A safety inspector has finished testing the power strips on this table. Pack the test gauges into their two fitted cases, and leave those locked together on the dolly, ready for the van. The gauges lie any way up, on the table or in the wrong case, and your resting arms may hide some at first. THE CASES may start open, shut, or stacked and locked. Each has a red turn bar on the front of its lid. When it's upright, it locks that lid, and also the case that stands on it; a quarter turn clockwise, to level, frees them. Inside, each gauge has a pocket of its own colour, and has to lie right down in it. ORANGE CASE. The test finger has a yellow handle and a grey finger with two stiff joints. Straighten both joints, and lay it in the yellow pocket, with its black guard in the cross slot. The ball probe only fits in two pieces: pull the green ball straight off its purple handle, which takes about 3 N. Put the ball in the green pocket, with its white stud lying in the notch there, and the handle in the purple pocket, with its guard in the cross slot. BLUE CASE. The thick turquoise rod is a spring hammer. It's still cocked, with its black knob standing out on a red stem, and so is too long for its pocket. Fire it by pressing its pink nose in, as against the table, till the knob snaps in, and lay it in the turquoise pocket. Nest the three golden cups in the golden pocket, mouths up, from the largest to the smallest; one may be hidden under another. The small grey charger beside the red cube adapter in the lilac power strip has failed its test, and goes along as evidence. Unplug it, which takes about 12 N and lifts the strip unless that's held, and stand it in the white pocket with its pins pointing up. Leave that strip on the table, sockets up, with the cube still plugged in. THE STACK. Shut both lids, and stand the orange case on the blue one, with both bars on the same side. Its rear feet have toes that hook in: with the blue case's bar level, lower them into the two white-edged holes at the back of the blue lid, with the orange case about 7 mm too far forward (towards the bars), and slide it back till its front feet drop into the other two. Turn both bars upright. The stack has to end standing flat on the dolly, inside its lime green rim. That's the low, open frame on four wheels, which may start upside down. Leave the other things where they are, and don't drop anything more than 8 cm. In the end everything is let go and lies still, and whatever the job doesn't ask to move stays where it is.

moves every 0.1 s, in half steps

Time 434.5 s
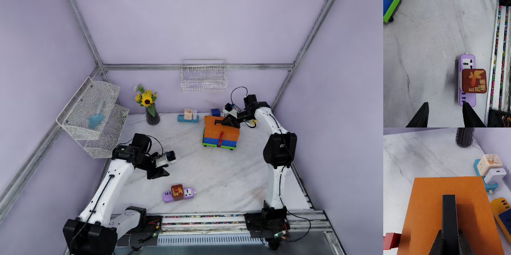C550 R542672407417554511514501599016 L471670331559580511520499402040

R498512504
R498512504
R498512504
R500512504
R500512504
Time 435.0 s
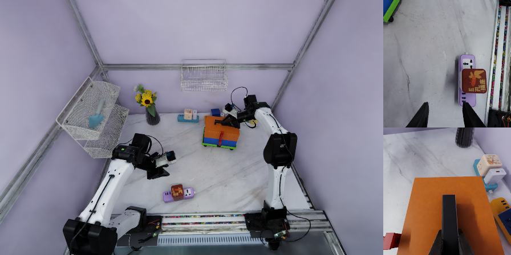C550 R542672407417554512514500599016 L471670331559580511520499402040

R500510504
R498508504
R498508504
R498508504
R501508503
R501508503
R501508503
R499508502
R499506502
R499508502
R499506502
R499506502
R501506503498500499540
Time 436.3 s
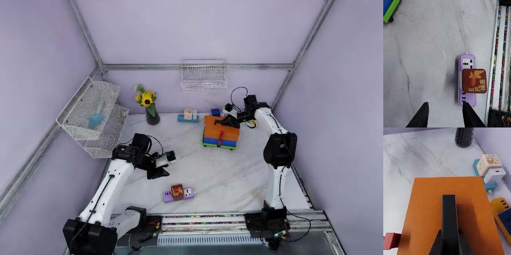C550 R542672408416553512514500599020 L471670331559580511520499402040

R501506503498500499540
R503512499495502496540
R510534491486504488511
R515536489483506484506
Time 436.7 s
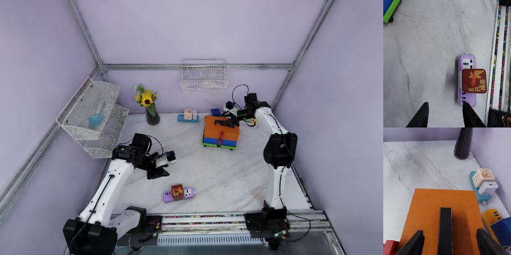C550 R540667409413547513512494599064 L471670331559580511520499402040

R518532488483506484500
R521512491484506485500
R523494492488506487500
R531486489488506487500
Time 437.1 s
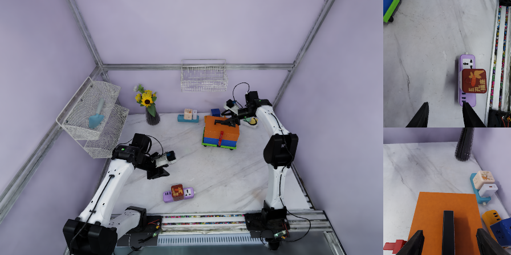C550 R540662408413547513511494599064 L471670331559580511520499402040

R536494485484506485500
R551500475482506486500
R558504470482506486500
R563518461479506487500
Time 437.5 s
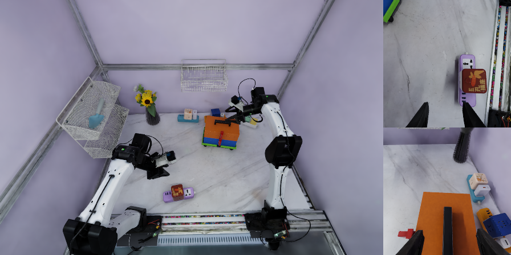C550 R546656406414548514513493599064 L471670331559580511520499402040

R561516456480504490500
R556508454485502490500
R537508461486502492500
R528510462486500492500
